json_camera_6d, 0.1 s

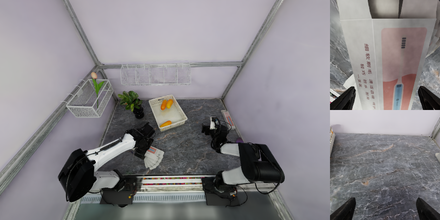R 348 119 819, 0 -45 90, 100 -2 -1, 90. L -129 278 711, 7 59 80, 41 -75 52, 87. Camera 791, 0 -64 -77
{"right": {"position": [0.348, 0.119, 0.819], "rotation": [-0.025, -0.895, -0.445, 1.000, -0.021, -0.014], "gripper": 0.090}, "left": {"position": [-0.129, 0.278, 0.711], "rotation": [-0.909, -0.296, 0.293, 0.411, -0.751, 0.517], "gripper": 0.087}}

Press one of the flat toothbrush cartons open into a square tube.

{"right": {"position": [0.348, 0.119, 0.819], "rotation": [-0.025, -0.895, -0.445, 1.000, -0.021, -0.014], "gripper": 0.090}, "left": {"position": [-0.130, 0.277, 0.711], "rotation": [-0.909, -0.296, 0.292, 0.411, -0.751, 0.517], "gripper": 0.069}}
